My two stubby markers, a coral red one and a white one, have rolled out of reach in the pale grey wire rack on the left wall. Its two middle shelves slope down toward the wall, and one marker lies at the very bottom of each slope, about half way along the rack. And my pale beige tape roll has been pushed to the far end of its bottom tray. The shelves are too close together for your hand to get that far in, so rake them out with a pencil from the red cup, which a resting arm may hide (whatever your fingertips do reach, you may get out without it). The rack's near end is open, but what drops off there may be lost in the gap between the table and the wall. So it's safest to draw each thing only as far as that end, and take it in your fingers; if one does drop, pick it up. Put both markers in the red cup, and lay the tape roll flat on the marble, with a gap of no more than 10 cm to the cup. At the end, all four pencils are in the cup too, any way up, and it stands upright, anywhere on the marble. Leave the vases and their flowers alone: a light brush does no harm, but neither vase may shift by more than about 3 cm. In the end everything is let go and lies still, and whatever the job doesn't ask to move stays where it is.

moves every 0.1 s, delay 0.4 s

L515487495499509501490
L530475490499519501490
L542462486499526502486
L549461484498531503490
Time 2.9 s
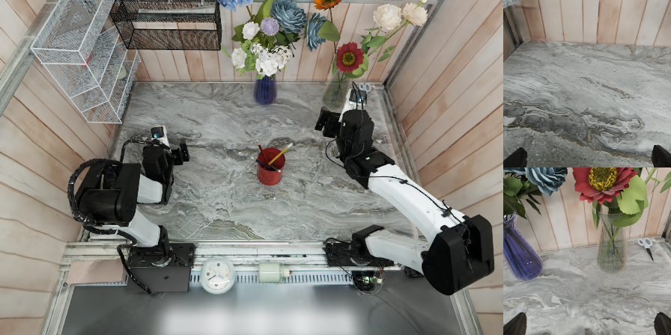C561 R568657386507529595599510489094 L431696386494531595600497507094

L553470483494533504486
L554475482492534504490
L555478480491534504486
L555477478492535504490
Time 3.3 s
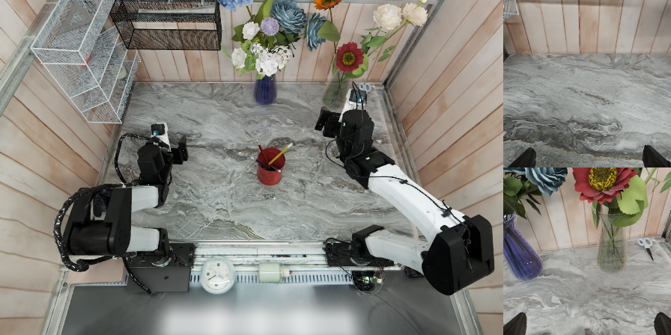C561 R568657386507529595599510489094 L438686383508527596600497493078

L556479476493536504487
L557482474495537504491
L559488472495539504490
L561492471496540503494
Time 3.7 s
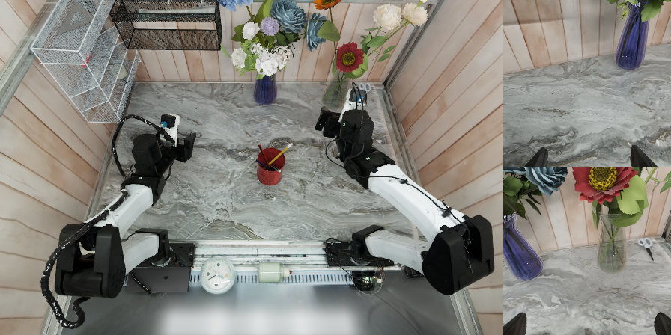C561 R568657386507529595599510489094 L453674379536530588593500462060

L561499471496541503492
L562502470497542503494
L562502470498543503492
L561500470500543502495
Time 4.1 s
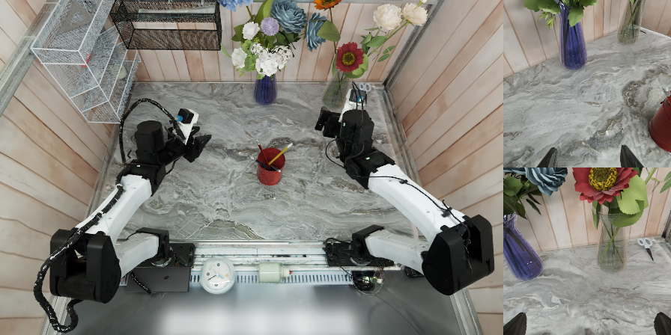C561 R568657386507529595599510489094 L470668373563536569574500432045

L548498473501536500495
L535498477501528499500
L519496483500518499500
L510494489501511499500
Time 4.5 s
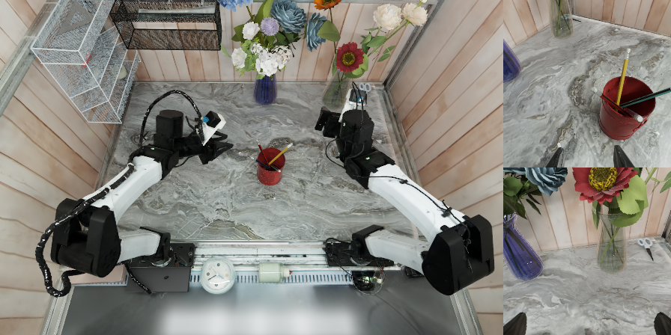C561 R568657386507529595599510489094 L489670366583542536540497409036

L505493492501507498500
L504494494500505498500
L504494495500504498500
L504493496500504498500
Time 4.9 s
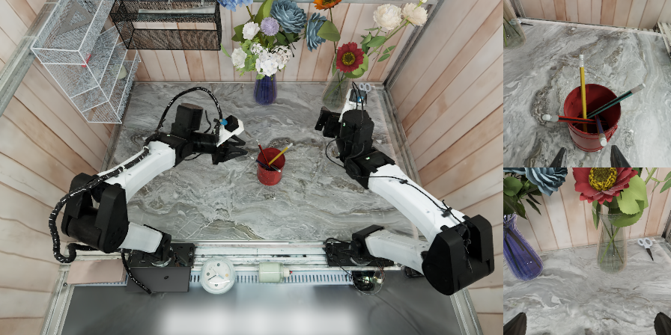C561 R568657386507529595599510489094 L500672361589543514517497401032

L503494497500503498500
L503496498
L501499498
hold
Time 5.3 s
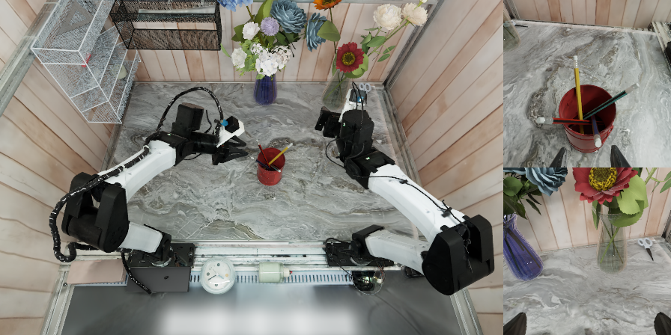C561 R568657386507529595599510489094 L500671360590543511514497401032

hold
hold
hold
L506512501
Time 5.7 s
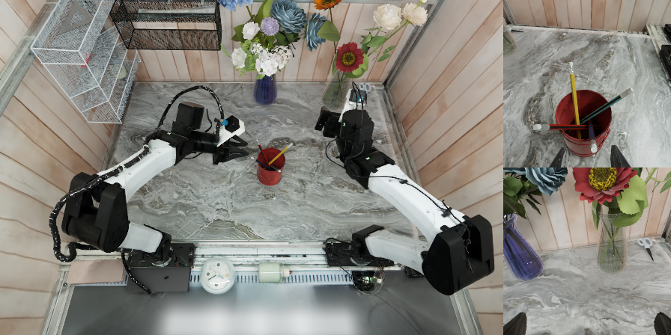C561 R568657386507529595599510489094 L501670359590542509511497401032

L513523501500498501500
L518533501
L518539502500495501500
L514533507502494501500
L511525510503493500500
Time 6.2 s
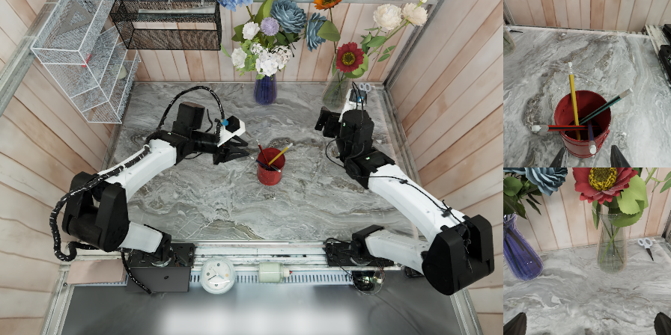C561 R568657386507529595599510489094 L502670359591541508510497401032

L507517511504494499500
L505515510504494499500
L502511508503495500500
L500508506502496500500
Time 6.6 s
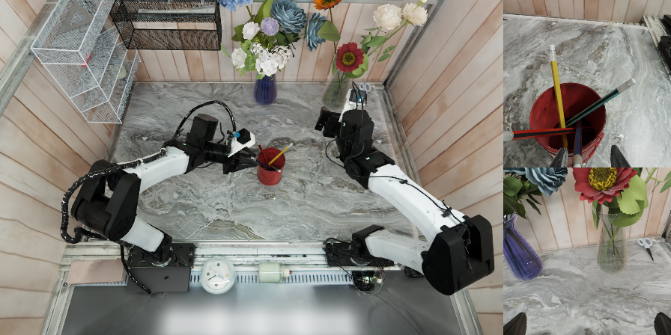C561 R568657386507529595599510489094 L508682357590543506509494401032

L499504505502496500500
L498504504501496501500
L497506503501496501500
L497506502500497501500
